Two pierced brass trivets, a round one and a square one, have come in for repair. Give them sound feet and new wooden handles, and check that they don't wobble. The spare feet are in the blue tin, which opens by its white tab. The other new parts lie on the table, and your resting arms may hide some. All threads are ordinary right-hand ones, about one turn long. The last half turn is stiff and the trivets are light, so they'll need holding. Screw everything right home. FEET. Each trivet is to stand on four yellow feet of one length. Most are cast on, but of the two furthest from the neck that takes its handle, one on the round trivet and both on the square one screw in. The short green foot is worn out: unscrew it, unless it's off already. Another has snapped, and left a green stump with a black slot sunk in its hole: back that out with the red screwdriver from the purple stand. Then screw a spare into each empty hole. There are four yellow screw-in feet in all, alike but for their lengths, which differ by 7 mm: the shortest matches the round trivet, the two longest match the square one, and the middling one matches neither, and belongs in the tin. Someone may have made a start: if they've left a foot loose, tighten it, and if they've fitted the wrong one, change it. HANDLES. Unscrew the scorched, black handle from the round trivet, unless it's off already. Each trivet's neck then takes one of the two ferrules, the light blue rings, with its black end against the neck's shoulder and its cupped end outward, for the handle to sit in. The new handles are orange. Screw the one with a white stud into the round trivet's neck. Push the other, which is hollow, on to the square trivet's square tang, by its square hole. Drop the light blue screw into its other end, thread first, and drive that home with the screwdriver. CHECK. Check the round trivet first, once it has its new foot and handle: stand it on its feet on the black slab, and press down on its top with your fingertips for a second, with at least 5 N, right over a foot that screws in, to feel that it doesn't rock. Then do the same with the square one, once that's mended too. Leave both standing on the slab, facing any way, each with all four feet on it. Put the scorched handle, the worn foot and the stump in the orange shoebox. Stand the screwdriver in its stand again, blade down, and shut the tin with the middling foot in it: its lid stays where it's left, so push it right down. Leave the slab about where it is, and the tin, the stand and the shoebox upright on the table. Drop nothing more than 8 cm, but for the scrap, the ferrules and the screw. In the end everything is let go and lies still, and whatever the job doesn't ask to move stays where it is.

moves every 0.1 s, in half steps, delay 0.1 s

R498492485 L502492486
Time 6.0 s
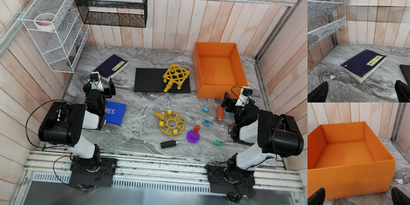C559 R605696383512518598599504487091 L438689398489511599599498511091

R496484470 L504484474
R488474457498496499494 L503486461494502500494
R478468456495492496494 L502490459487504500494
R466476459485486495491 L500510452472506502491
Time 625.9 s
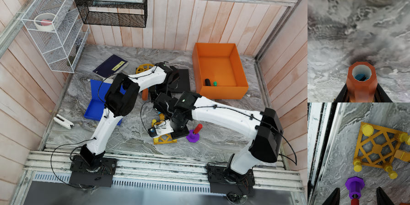C559 R522696329495600504456494590048 L513721376501598481599501511029

R418542495514404508494
R433544501510432507492
R444548505507456504495
R459542505503476503500
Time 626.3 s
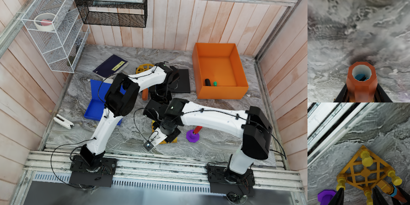C559 R512702329490599506427488567038 L513721376501598481599501511029

R468536503501486502500
R480524498499492502500
R487518496
R492514493
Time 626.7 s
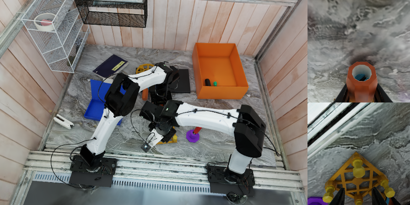C559 R509704330488599507424486564038 L513721376501598481599501511029

R494514492
R497514491
R497514491
R496512493
R498510493
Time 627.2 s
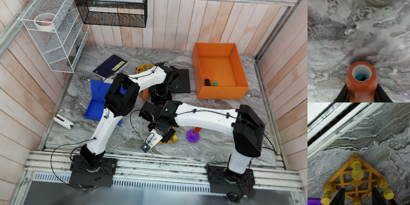C559 R509705330488599507424486563038 L513721376501598481599501511029

R501506496
hold
hold
hold
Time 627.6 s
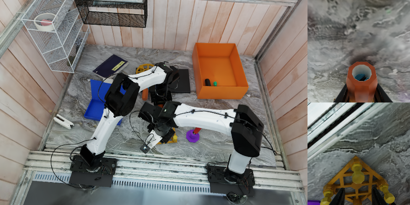C559 R508706329488599506423487563038 L513721376501598481599501511029

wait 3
R498508501500500494500
R494516500498500487500
R491528502497498480500
R490528505498498479500
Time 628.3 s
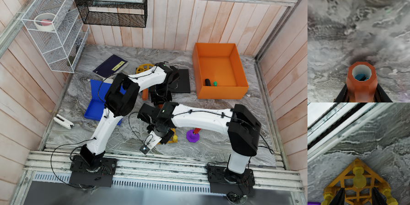C559 R507710329492600504422491562038 L513721376502598481599500511029

R496520505499500481500
R502510507502502486500
R507500506503502490500
R507494506504502495500
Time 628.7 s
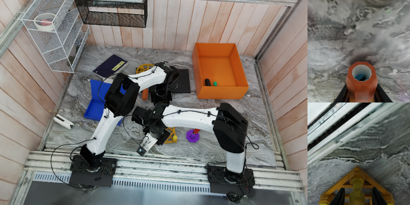C559 R507714329499600502421498561038 L513721376502598481599500511029

R504492507503502497495
R502492507503502497495
R502492507503502497493
R502492507503502497493
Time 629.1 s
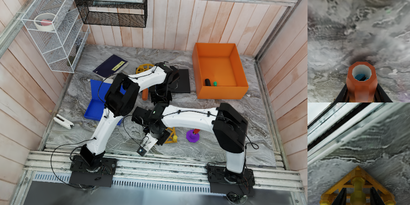C559 R507713329499600502421498561032 L513721376502598481599500511029

R502494507503502497493
R503496505503502497493
R501500502501502498493
R502502501501502498493
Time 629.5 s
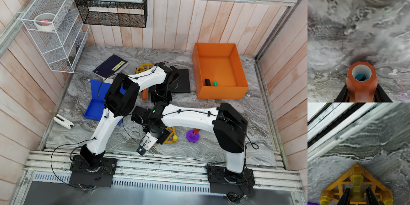C559 R507712329500600504421498562021 L513721376502598481599500511029

R500502500500502500493
R498500499500500500493
R498500499500500500495
R498500499500500500495
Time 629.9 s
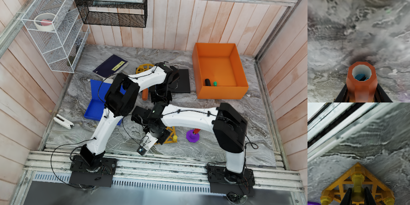C559 R507713329501600504421499562018 L513721376502598481599500511029

R498500499499548504506
R498502499498594506500
R498502499498632506500
R498502499498652508500
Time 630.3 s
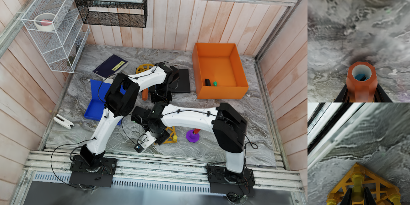C559 R507713329501600504443498582018 L513721376502598481599500510029

R500502500498664508500
R500502500498674508500
R499502502498632508506
R501502502499590504500 L496500501
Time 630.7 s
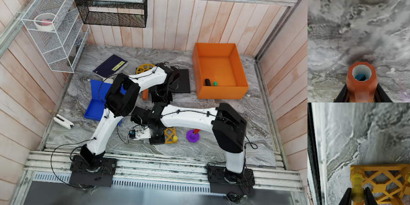C559 R506713329501600504510496599020 L514721375502598481600500509029

R502502501497550503500 L496500501
R502502501498528501500 L496500501
R502502501498516501500 L497500503
R502502501498510501500 L498500501
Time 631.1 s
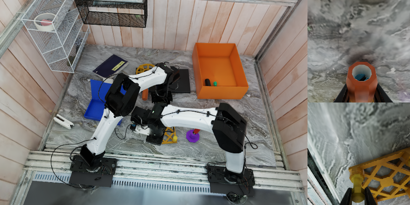C559 R506713329501600504529496595019 L514721375502598481600500509029

hold
hold
R499502498
hold
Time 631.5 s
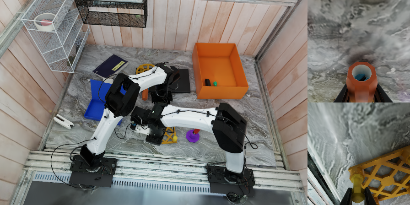C559 R506713329501600504531496595018 L514721375502598481600500509029

hold
R499502498
hold
R501502498500542500500
R501502498502586501500
R502502499502624501500
R502502501502602499500
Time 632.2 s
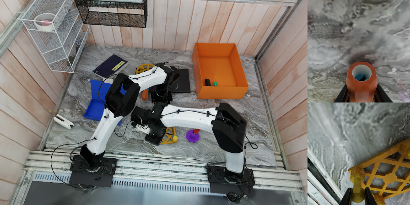C559 R506713329501600503556497583020 L514721375501598481600500510029

R503500503502568499500
R504500501501536496500
R504500501501518496500
R504500499501510496500
